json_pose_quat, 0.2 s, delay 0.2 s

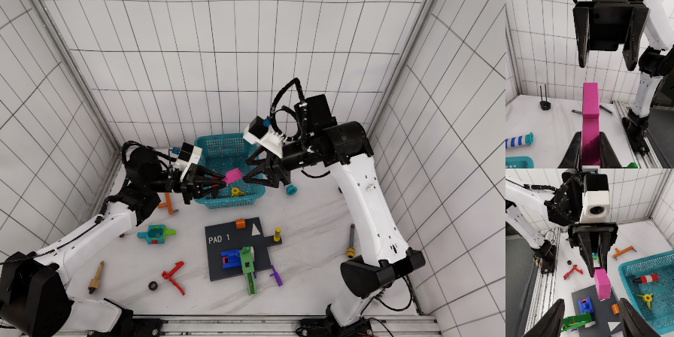R 266 -56 422, 5 87 -49, 99 -11 -9, 52. L 279 18 358, -1 -100 0, -99 1 13, 14. Camera -123 -60 886, 65 0 -76, 0 -100 0
{"right": {"position": [0.266, -0.056, 0.422], "rotation": [0.365, -0.659, -0.558, -0.348], "gripper": 0.052}, "left": {"position": [0.279, 0.018, 0.358], "rotation": [0.533, 0.529, -0.471, 0.463], "gripper": 0.014}}

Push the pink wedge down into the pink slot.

{"right": {"position": [0.265, -0.056, 0.422], "rotation": [0.365, -0.660, -0.557, -0.349], "gripper": 0.053}, "left": {"position": [0.271, 0.018, 0.370], "rotation": [0.545, 0.506, -0.504, 0.439], "gripper": 0.000}}
